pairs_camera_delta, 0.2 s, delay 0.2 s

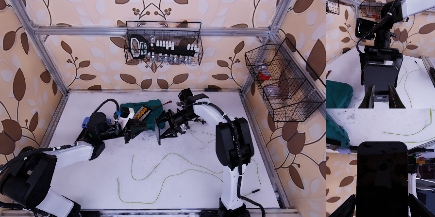R -16 94 858, -84 49 22, 27 74 -62, 71. L -80 72 800, 95 -17 25, 29 68 -68, 18. Camera 895, 1 -64 -77

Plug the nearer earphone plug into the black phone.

R: position x=+0 y=+0 z=+0 grip=-21 | L: position x=+4 y=-19 z=-20 rotation rx=+5.4 ry=+2.4 rz=-0.6 grip=-15
